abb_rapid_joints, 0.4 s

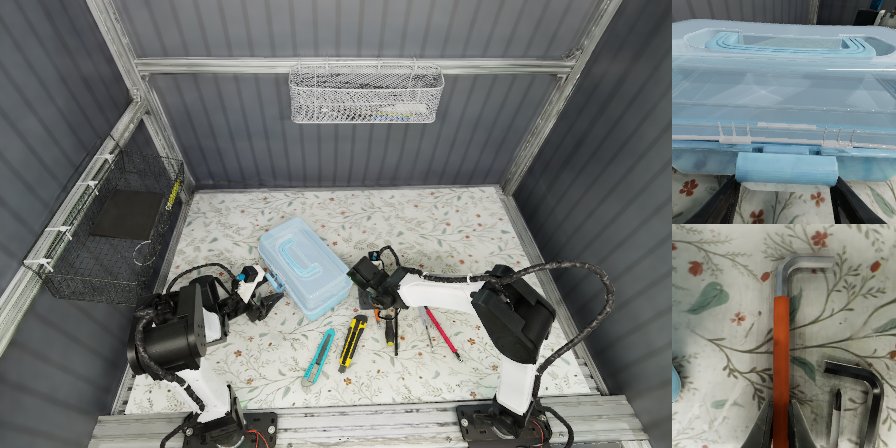R joints 46 110 66 -25 20 40, 317 -46 18, 46 1 -89, 5 -100 2, 8. L joints 15 100 22 43 63 30, 327 237 61, 58 -77 -27, -79 -61 4, 63. Camera -120 84 879, 63 -3 -77, -4 -100 1
T_ROB_R: MoveAbsJ [46.4,109.9,65.7,-25.2,20.1,40.0], vmax, fine, tool0;
T_ROB_R: g_MoveTo 8.2;
T_ROB_L: MoveAbsJ [14.9,99.8,21.8,43.2,62.9,29.6], vmax, fine, tool0;
T_ROB_L: g_MoveTo 62.6;

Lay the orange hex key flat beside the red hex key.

T_ROB_R: MoveAbsJ [32.5,91.1,58.3,-30.5,14.7,27.4], vmax, fine, tool0;
T_ROB_R: g_MoveTo 0.0;
T_ROB_L: MoveAbsJ [19.2,95.2,22.3,33.4,67.4,36.2], vmax, fine, tool0;
T_ROB_L: g_MoveTo 63.5;
